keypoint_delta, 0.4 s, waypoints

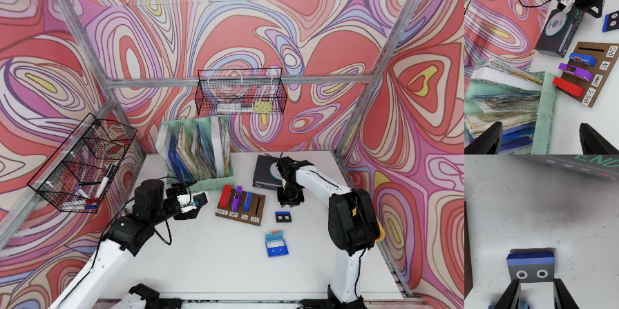R 209 776 450, 0 100 2, 100 0 -6, 30. L -141 572 377, 55 46 69, 26 70 -67, 75. Camera 843, -2 71 70, 100 3 0

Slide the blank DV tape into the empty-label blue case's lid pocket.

R498501497494499495503500497 L500500500501504497498497503
